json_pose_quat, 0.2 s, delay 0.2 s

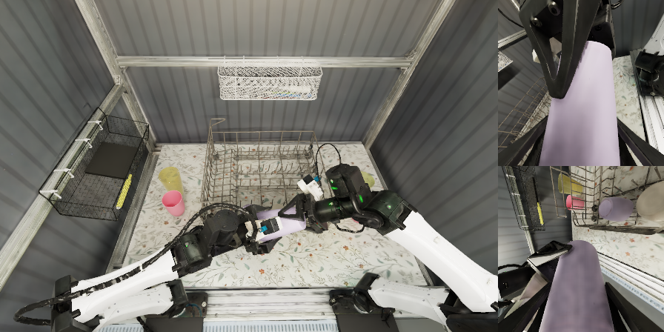R 160 -46 310, 8 82 -57, -1 -57 -82, 70. L 159 -1 282, 43 -85 -32, -87 -28 -41, 82. Camera -118 68 884, 63 -1 -77, -2 -100 0
{"right": {"position": [0.160, -0.046, 0.310], "rotation": [0.463, -0.886, 0.024, -0.033], "gripper": 0.070}, "left": {"position": [0.159, -0.001, 0.282], "rotation": [0.189, 0.579, -0.568, 0.553], "gripper": 0.082}}

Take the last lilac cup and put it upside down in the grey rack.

{"right": {"position": [0.159, -0.045, 0.312], "rotation": [0.467, -0.884, 0.020, -0.031], "gripper": 0.029}, "left": {"gripper": 0.046}}
